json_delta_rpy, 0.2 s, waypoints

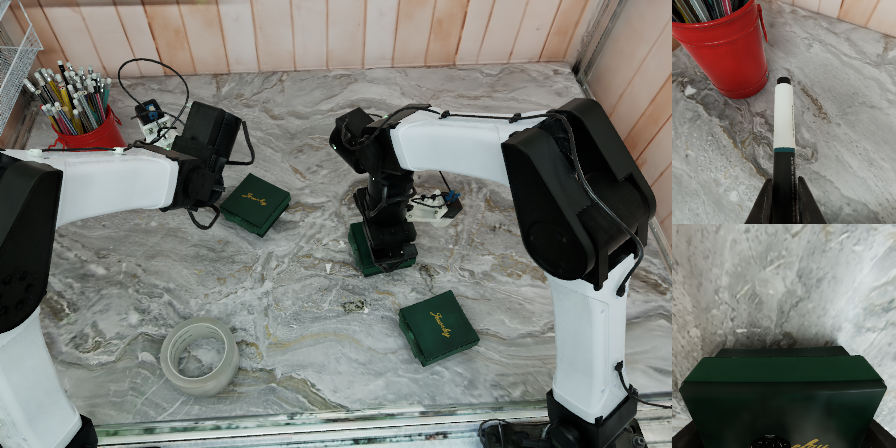R 317 -103 25, 0 0 -100, -99 -16 0, 84. L 434 225 83, 65 42 -63, 53 -85 -2, 17. Camera -110 1 719, 56 -4 -83, -6 -100 1

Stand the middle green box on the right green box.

{"right": {"position": {"x": -2.8, "y": -0.1, "z": 19.3}, "rotation": {"roll": 0.1, "pitch": 0.4, "yaw": 0.4}, "grip": 0.85}, "left": {"grip": 0.12}}
